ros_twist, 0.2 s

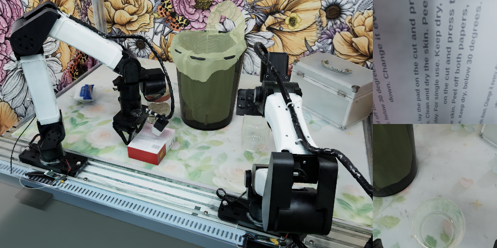R 228 -243 182, 77 21 -60, 26 -97 -1, 93. L 155 123 37, -1 4 -100, -100 3 1, 63. Camera -580 -327 668, 77 29 -57, 35 -94 0

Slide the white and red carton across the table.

right_twist: {linear: {x: 0.000, y: 0.000, z: 0.000}, angular: {x: 0.00, y: 0.00, z: 0.00}}
right_gripper: {position: 0.094}
left_twist: {linear: {x: -0.005, y: -0.086, z: -0.001}, angular: {x: 0.01, y: 0.00, z: 0.24}}
left_gripper: {position: 0.064}
